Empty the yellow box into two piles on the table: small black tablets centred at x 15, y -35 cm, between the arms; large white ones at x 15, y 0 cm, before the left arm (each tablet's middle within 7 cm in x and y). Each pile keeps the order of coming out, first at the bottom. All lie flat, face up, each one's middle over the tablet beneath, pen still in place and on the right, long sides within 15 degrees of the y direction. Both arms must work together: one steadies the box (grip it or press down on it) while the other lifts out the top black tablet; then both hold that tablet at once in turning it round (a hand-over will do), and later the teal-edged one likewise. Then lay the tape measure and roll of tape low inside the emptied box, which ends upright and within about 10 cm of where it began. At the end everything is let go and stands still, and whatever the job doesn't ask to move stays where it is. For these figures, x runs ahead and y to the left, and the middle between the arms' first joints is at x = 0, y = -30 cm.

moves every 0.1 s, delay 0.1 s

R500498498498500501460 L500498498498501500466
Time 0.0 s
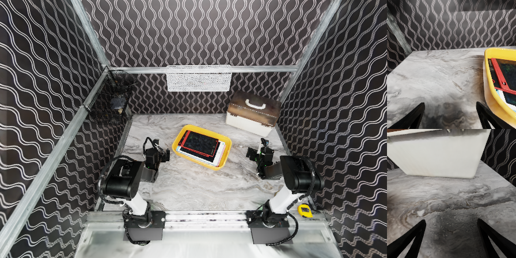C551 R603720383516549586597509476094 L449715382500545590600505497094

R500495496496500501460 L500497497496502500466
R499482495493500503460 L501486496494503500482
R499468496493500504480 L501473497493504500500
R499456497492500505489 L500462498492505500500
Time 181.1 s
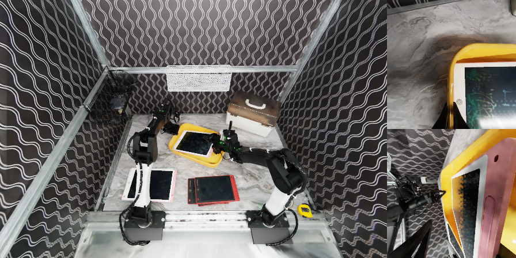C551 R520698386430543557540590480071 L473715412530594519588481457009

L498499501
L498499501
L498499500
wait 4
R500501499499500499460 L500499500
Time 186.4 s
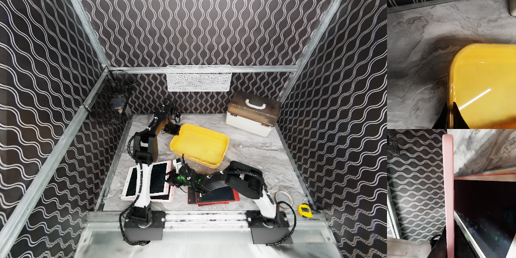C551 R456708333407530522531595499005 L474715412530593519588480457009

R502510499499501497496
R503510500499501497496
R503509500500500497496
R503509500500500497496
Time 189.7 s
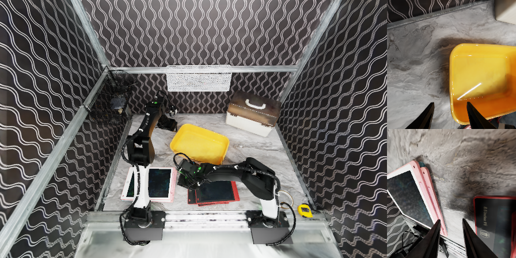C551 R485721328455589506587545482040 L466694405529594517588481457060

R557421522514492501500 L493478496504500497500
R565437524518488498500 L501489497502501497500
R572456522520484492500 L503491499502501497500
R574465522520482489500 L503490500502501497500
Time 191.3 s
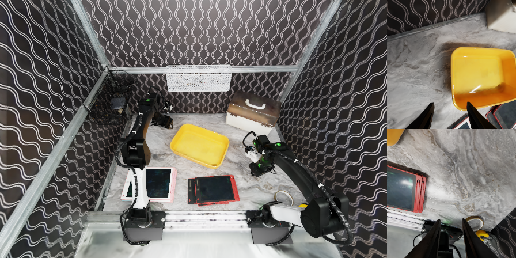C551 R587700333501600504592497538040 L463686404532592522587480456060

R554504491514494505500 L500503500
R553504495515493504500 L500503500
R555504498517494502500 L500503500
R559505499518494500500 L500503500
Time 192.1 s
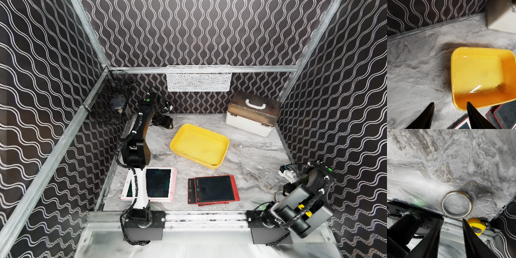C551 R622710310488599502595511529040 L463686404532592522587480456060

R538494515514503490500 L500503500
R531490520514503488500 L500503500
R527487523514503487500 L500503500
R527487523513504487500 L500503500
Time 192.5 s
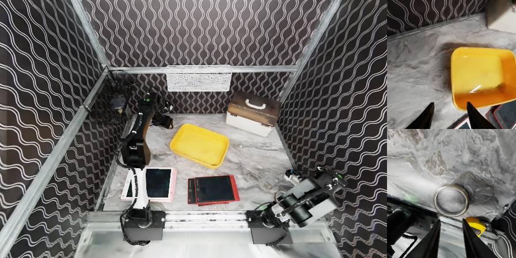C551 R626713307484599504594514530040 L463686404532592522587480456060

R526487522513504487500 L499503500
R526486522513505487500 L499502500
R524487519511505488500 L500503500
R519490515509504491500 L500502500
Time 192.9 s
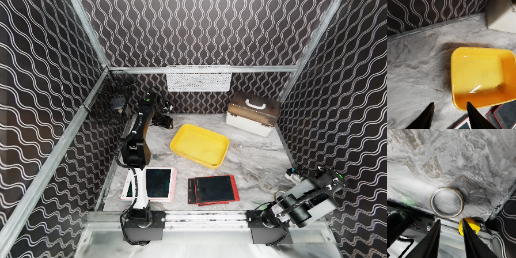C551 R629712310488599509595508530040 L463686404532592522587480456060

R513495510505503494500 L500502500
R507499505502502497500 L500502500
R503500502 L500502500
L500502500
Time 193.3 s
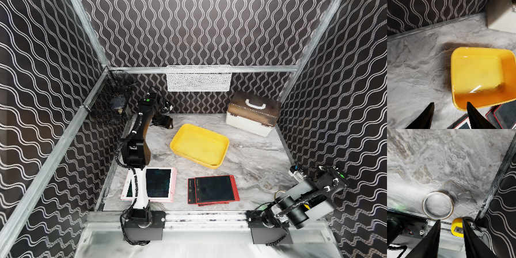C551 R633710313495599516596501527040 L463686404532592522587480456060

L500502500
L500502500
L500502500
L500502500
R499500498
R499500498
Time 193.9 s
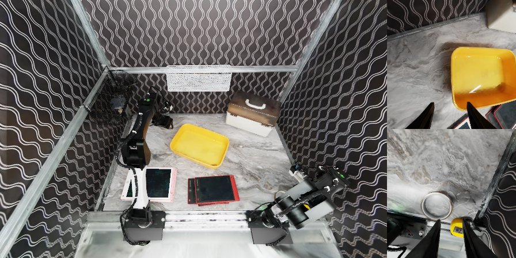C551 R633710313496599516597500526040 L463686404532592521587480456060

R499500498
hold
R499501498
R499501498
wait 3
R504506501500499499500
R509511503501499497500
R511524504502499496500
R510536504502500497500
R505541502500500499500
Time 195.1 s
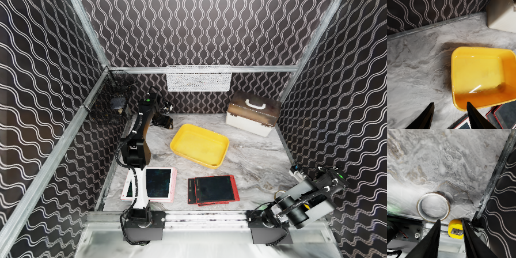C551 R634713314498599517596498526040 L463686404531592521587480456060

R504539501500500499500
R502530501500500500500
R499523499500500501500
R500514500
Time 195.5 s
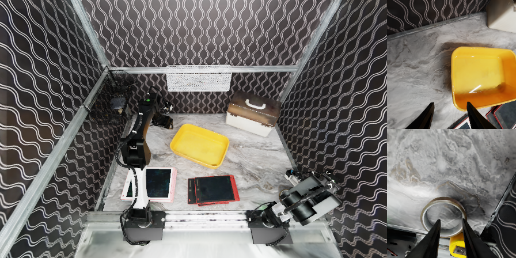C551 R633723313496599515596500527040 L463686404531592521587480456060

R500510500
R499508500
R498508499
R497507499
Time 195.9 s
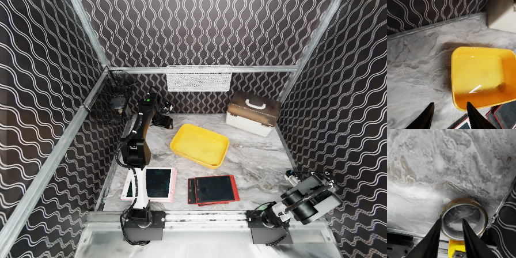C551 R634724313497599516596499527040 L463686404531592521587480456060

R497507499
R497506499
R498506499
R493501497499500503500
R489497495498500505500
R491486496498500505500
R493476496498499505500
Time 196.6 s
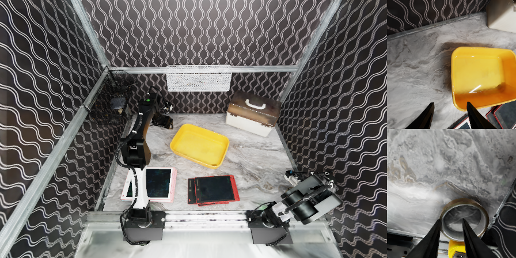C551 R634724313496599516596500527040 L463686404531592521587480456060

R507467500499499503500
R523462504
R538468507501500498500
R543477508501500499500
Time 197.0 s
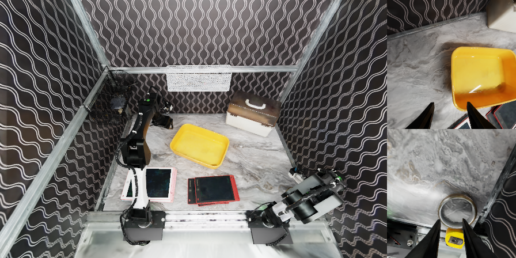C551 R638716314495599515596500527040 L463686404531592521587480456060

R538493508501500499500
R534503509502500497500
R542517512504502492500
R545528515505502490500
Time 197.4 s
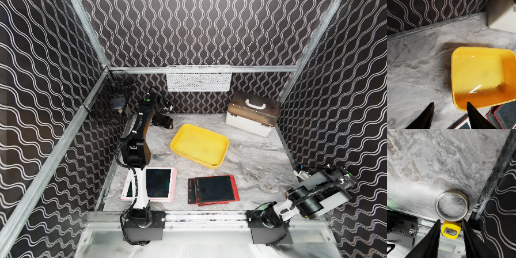C551 R640712314490599513596506529040 L463686404531592521587480456060

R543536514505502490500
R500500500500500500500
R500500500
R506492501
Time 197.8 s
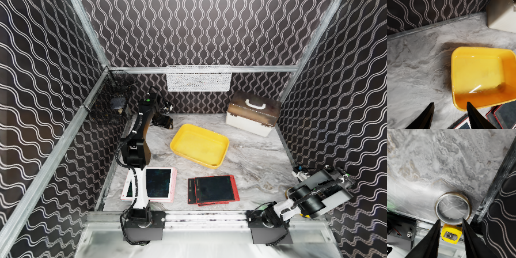C551 R640715314488599512595508530040 L463686404531592521587480456060

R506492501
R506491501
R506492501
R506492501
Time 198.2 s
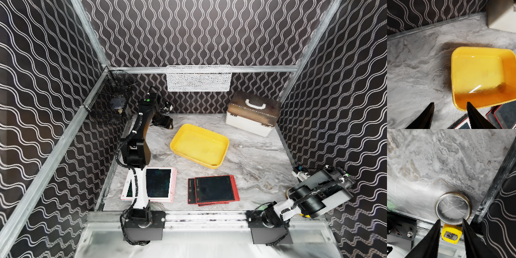C551 R640715314488599512595508530040 L463686404531592521587480456060

R505494502502505497500
R503495503502510495500
R495500502504515493500
R486504501505519492500
R480511500505517493500
